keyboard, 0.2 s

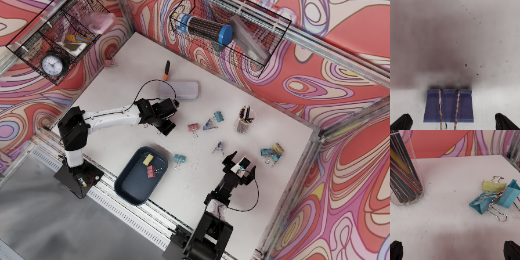R 214 965 164, 60 34 72, 77 -1 -64, 94. L -145 993 347, 15 98 16, 73 0 -68, 75. Camera 1037, 0 95 30, 100 0 0

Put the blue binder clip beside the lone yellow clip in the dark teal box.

L> d1 f6 w1
